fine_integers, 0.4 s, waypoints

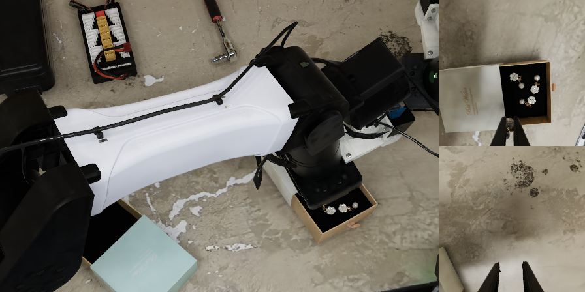R 267 -338 91, 45 -6 -89, -14 -99 0, 27. L 178 -181 73, 12 -25 -96, -97 -22 -6, 10. Camera -120 4 725, 49 -10 -87, -20 -98 0
26727,-33828,9138,30167,-2193,7257,2687,17844,-18050,7326,23371,-18777,3793,1040

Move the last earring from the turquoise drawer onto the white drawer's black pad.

26703,-33820,9124,30172,-2183,7244,2760,17433,-19794,6795,22643,-18788,4065,898
